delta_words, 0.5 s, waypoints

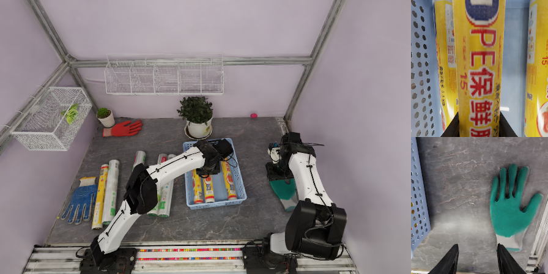R 289 738 394, -3 98 20, 99 1 11, 46. L 4 789 452, -5 95 32, 99 2 10, 38. Camera 879, 0 77 63, 100 0 0

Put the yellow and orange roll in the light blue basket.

R right 0 tipright 1 close 1 L left 2 down 52 away 6 tipnear 5 ccw 1 tipright 1 close 38
